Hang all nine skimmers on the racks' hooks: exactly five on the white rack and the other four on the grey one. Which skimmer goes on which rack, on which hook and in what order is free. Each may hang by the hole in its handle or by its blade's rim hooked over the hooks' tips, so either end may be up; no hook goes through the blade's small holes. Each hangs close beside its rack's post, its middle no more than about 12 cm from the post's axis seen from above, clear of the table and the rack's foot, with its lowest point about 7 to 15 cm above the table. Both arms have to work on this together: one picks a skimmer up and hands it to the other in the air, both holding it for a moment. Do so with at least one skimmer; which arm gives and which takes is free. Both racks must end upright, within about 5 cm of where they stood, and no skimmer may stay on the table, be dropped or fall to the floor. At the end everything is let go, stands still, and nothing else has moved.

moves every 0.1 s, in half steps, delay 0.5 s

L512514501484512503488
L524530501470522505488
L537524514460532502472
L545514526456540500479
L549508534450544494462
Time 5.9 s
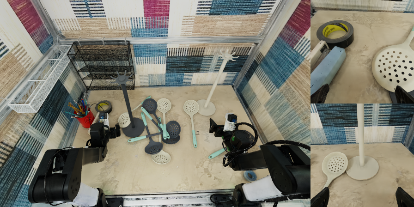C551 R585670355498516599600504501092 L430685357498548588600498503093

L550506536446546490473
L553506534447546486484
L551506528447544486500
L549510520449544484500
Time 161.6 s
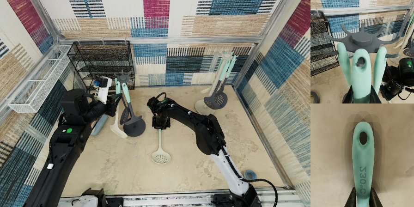C551 R503699358494600506600506496017 L459613351550523583586498449026

R470350507525470523490 L472502413500508500507
R462320496537456532490 L469528427498502500500
R454288492548446540490 L469548441494498500500
R453276484556442545490 L484548461490500498500
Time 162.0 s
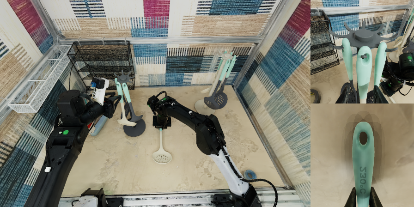C551 R504695357497600504600504496017 L457612348551524583585498448033

R453282482562438545490 L499534478490502498500
R455298480566440543490 L509520488492504498500
R455306480570440541490 L508516490492504498500
R455306480574442541490 L506516490492502498500
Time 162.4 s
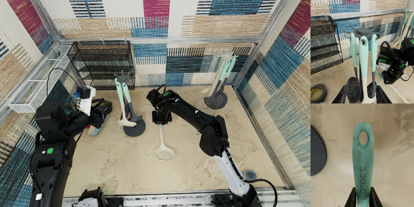C551 R502679357490599511599509509017 L449610336550520585586501449040

R455296478580444542490 L506516490492502498500
R455298478582446542490 L506514492494502498500
R455302476584450540490 L504510494
R449328482578456538490 L502506498
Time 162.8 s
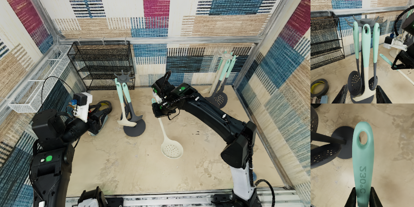C551 R499649352467589532590519539017 L447613333549520585587500450040

R446350490573464535490
R442414507549474524490
R441466521531482517490
R455478520519488513490
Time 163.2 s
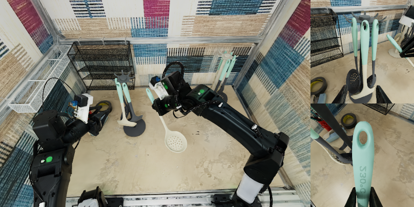C551 R495626347446570547575514565017 L447614332549522584586498450040

R465486514514490511490
R474478507512490511490
R480464503511490513490
R480460501511492515490
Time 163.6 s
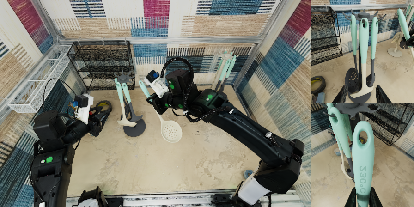C551 R490613346433551553563503577017 L448615332550523584586498449040

R482462501511492513490
R484464503509494512490
R488472501508496508490
R494478502506498506490
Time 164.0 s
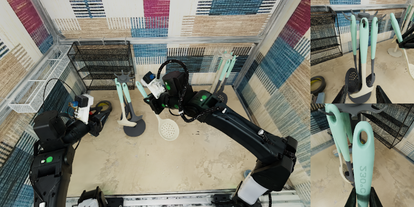C551 R487616348432551553562501579017 L448615332550523584586498449040

R496484502
R498488502
R500492502
hold
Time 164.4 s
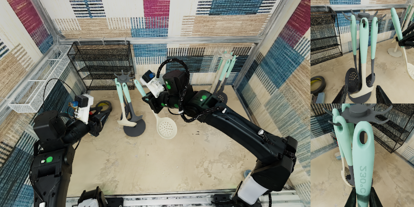C551 R486613348429547553560500580017 L448615332550523584586498449040

R500504500
R500506500
R502506500
R502504500
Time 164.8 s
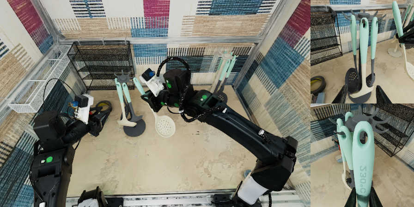C551 R485611348427544553559500581017 L448615332550523584586498449040

hold
hold
hold
hold
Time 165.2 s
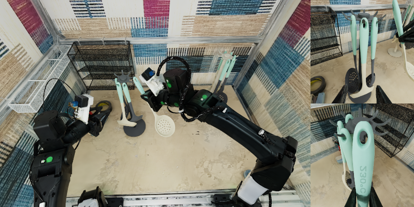C551 R485611348427544553559500581017 L448615332550523584586498449040

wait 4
R496508504504498498490
R492514508508496494490
R487518511508496494490
R483522515506498496490
R481524517
R481520517
R481518515
R481516513
R477502513506498506490
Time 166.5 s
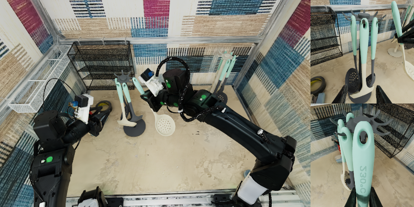C551 R484612348427544553558497582017 L448615332550523584586498449040

R473492515509496512490
R475492513511494517490
R480494509511494517490
R482498507509494518490
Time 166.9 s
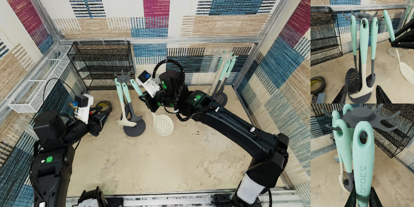C551 R482615350428545553557497582017 L448615332550523584586498449040

R486490505509494520490
R488484505511496523490
R490480504511494523490
R494478500509494524490
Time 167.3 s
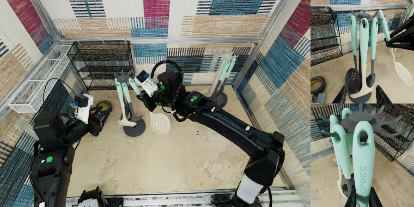C551 R479616352426541553557496582017 L448615332550523584586498449040

R496478500509494524490
R500482498505496520490
R504486496503498514490
R506492494500498510490
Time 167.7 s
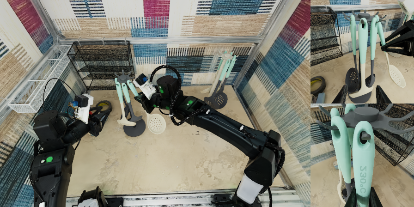C551 R476618353423535553555497583017 L448615332550523584586498449040

R508496494500498508490
R510496494498498506490
R510496494
R510496494
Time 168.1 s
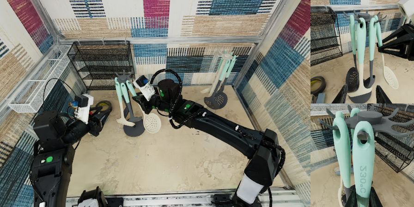C551 R474619354419527552554498584017 L448615332550523584586498449040

R510496494
R512496495
R512494495
R510496494
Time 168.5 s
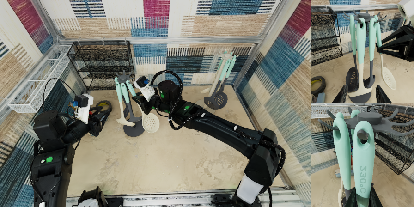C551 R474619354418524552553499585017 L448615332550523584586498449040

R508496496
R506496498
R504496500
R504496500
R502496500
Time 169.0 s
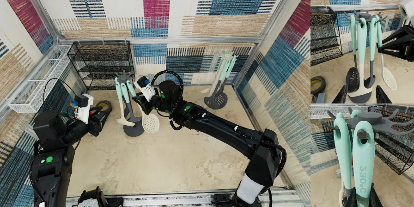C551 R474619353417524551553500585017 L448615332550523584586498449040

R500496500
R500496502
R500496502
R500496502
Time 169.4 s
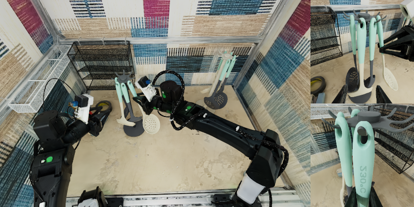C551 R475619353417524551553501585017 L448615332550523584586498449040

R500496502
R500496502
R500496502
R500496502
R500496502
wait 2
R500496500
R500496500
R500498500502500500515
R500498500500500500515
R510496492500500500513
R521494485
R539492472498498498505
R554500464498498496505
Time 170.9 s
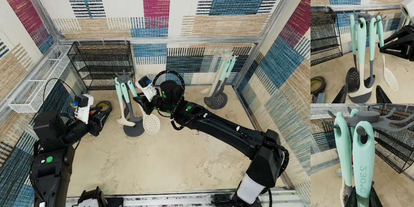C551 R475619353417524551553501585017 L448615332550523584586498449040

R558510463496498494507
R550520464494498494505
R539528468492496492500
R527536473490496490500
